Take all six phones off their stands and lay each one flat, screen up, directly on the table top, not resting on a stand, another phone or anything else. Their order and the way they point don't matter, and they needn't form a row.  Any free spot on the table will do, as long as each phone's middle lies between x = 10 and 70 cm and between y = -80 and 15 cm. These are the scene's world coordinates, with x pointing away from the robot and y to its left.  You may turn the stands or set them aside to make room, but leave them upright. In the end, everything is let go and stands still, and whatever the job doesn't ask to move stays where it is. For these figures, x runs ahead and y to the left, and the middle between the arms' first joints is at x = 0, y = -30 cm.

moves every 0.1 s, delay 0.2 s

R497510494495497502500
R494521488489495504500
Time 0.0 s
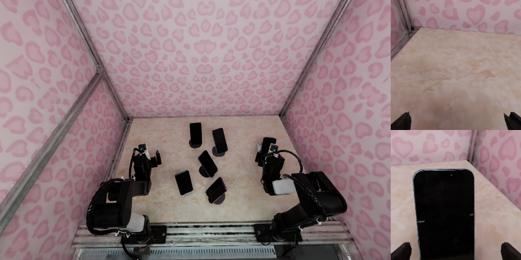C550 R602702376538527588593490463091 L430701379488534593599497514091

R490525480483492507500
R488524473480490510500
R489515474481489511500
R490512477480489512500
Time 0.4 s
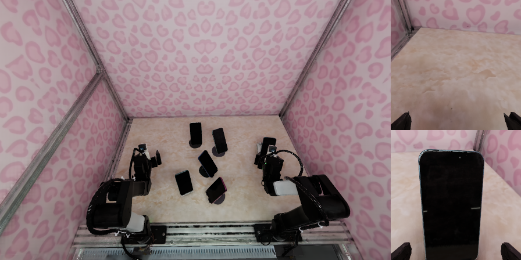C550 R600705374532537587595489469091 L430701379488534593599497514091

R492505488481489512500
R494493499484489513500
R500485508491492510500
R504483511496495506500
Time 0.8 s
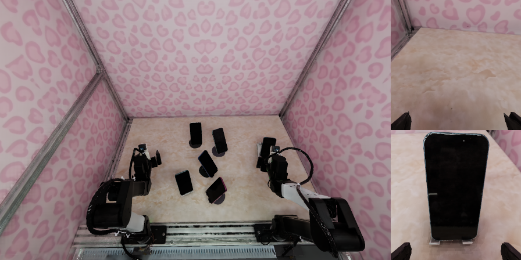C550 R599705369522550584597493478091 L430701379488534593599497514091

R501492505497497504500
R498498502498497502500
R497502500498498501500
hold
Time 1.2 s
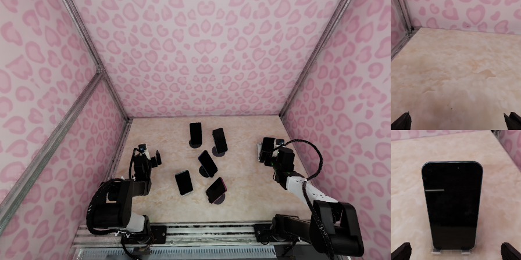C550 R601698373516555582598500482091 L430701379488534593599497514091

hold
hold
R499498501
R499498502
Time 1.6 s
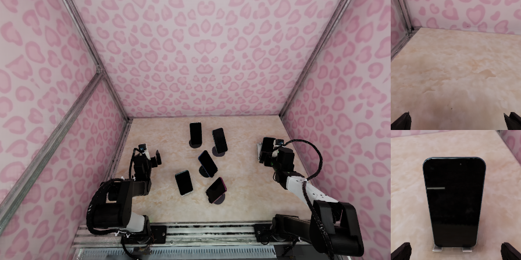C550 R601699372515556581598500482091 L430701379488534593599497514091

R500497502
R500498501
R500498501
hold
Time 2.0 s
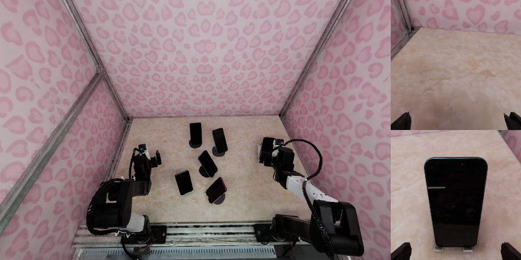C550 R600699372514557581599500483091 L430701379488534593599497514091

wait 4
R502503506
R503506513501500500500
R504510519
R505507522503500499500
R505502522505500499500
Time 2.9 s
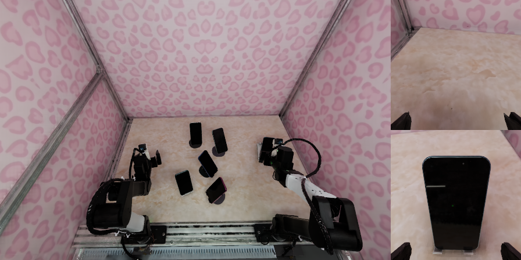C550 R601701374514559580599500483091 L430701379488534593599497514091

R505497521507500499500
R504495517507500499500
R503495515506500499500
R503496513505500499500
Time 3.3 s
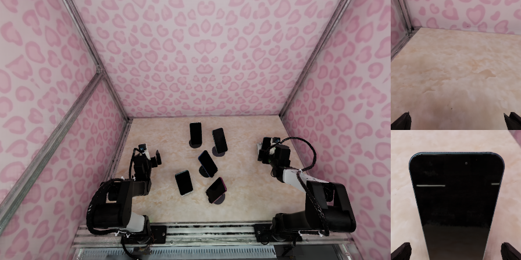C550 R601705379514559579599499483091 L430701379488534593599497514091

R503497513504500499500
R503499512503501500500
R504499511503501500500
R503498508503501500500
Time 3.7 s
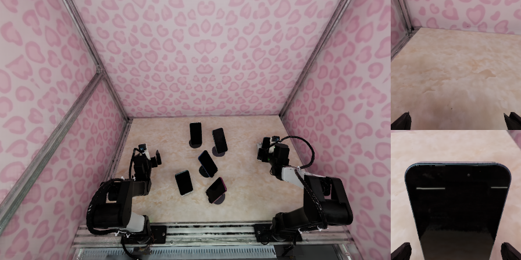C550 R602706382514558580599499484091 L430701379488534593599497514091

R503497505503501500500
R502496503503501500500
R502496503503501500500
R502496503503500500500
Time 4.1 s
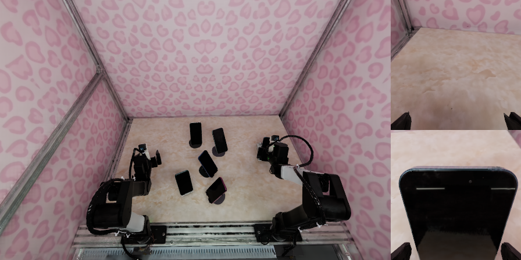C550 R602707384514558580599499483091 L430701379488534593599497514091

R502496503503500500500
R502497502
hold
hold
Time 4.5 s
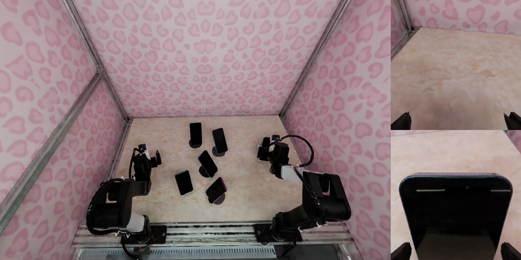C550 R602706385514556582599500483091 L430701379488534593599497514091

R500502499
R500503498
R500503498
R499503498
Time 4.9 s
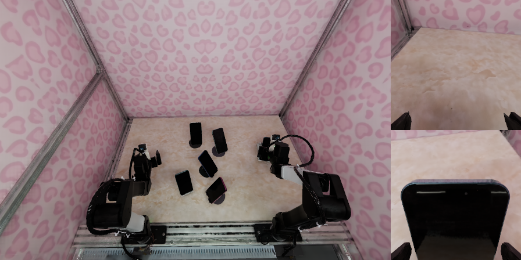C550 R603705385514555582599500483091 L430701379488534593599497514091

R499503498
R499503498
R500503498
R500503498499500500469
R500503498499500500469
R500502499499500500483
R500502498499501499489
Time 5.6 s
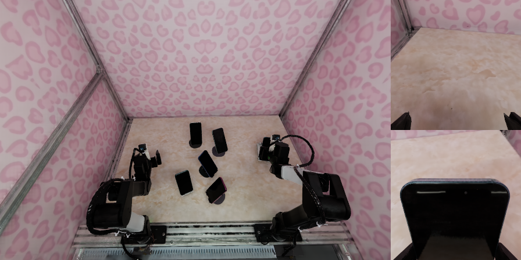C550 R603705385514555582599500483077 L430701379488534593599497514091

R500502498499501499489
R500502498499501500489
R502490503501501499490
R503479508504501499490
R503466512505501499490
R504452517506501499490
R500448511501501500490
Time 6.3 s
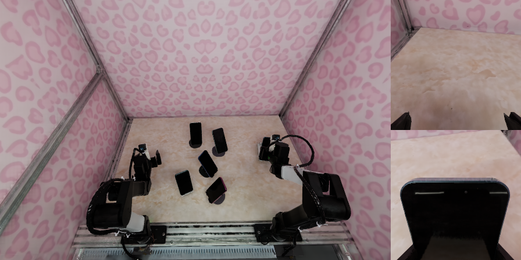C550 R602705385513555582599500484072 L430701379488534593599497514091

R497447503498501501490
R490461482488503503490
R484478463479504505490
R476493448472504508490
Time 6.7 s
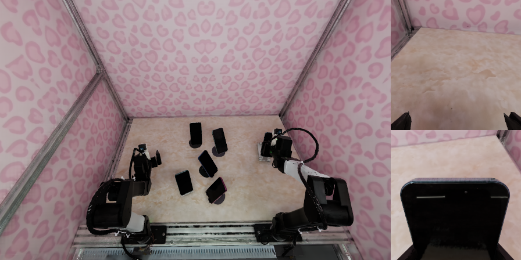C550 R603696387514558580598499483072 L430701379488534593599497514091

R475500439468505509490
R476508437467505509490
R476513437468505509490
R479522439468504509490
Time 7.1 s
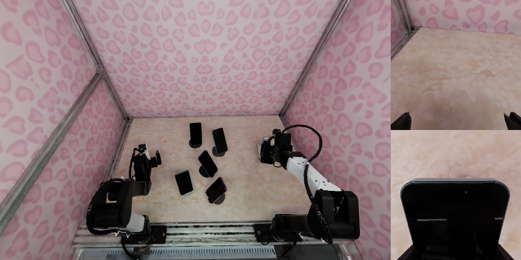C550 R597695374512578561598500481072 L430701379488534593599497514091

R481528441469504509490
R485532448470503509490
R486538452469503510490
R490539462473502509490
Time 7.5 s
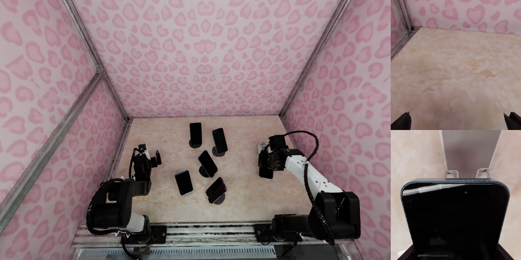C550 R592703357508594533597499478072 L430701379488534593599497514091

R493537471477502507490
R495529481485502505490
R497522489492502503490
R498515490495502502490
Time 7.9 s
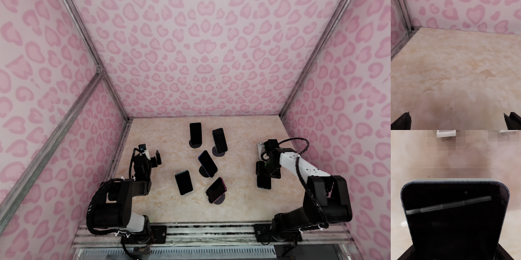C550 R590716348503600508597499477072 L430701379488534593599497514091

R498512489496502502490
R498506491496502502490
R498503491496501502490
R498500493496501502490
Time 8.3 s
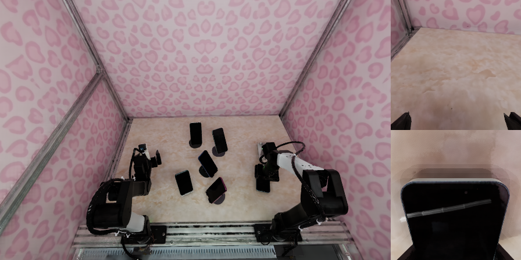C550 R590722346503600504597498477072 L430701379488534593599497514091

R498499493497501502490
R497499492496501502490
R497499492496501502490
R498499492496501501490
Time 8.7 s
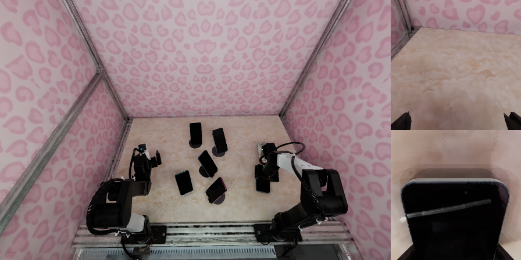C550 R590723346503600504597498476072 L430701379488534593599497514091

R498499494497501501490
R499499496
R499498499
R500498500
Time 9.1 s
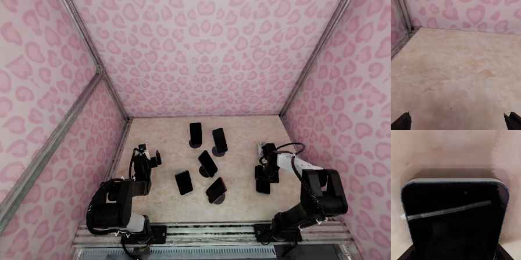C550 R589723344501600501597499476072 L430701379488534593599497514091

hold
R500498502
R500498503
R500499503
R500499503
R500499502
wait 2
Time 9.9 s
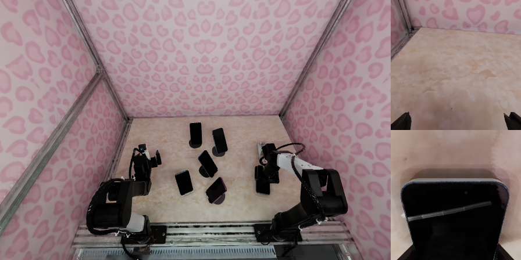C550 R589723343501600500597499476072 L430701379488534593599497514091

R500499501500500500520
R500499501500500500520
R500499501500500500514
R500501498
